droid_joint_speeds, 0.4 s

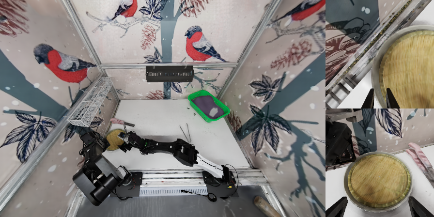R joints 72 151 118 13 2 1, 234 370 83, 33 88 -36, 94 -35 -1, 94. L joints 48 73 37 -26 2 6, 199 513 65, 34 32 -89, 67 -74 -1, 20. Camera -52 63 795, 64 0 -77, -1 -100 -1

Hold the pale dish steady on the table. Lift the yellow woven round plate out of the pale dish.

[0.00, -0.01, -0.02, 0.02, -0.01, 0.00, 0.00, -0.01, 0.00, 0.00, 0.00, -0.01, -0.02, 0.79]
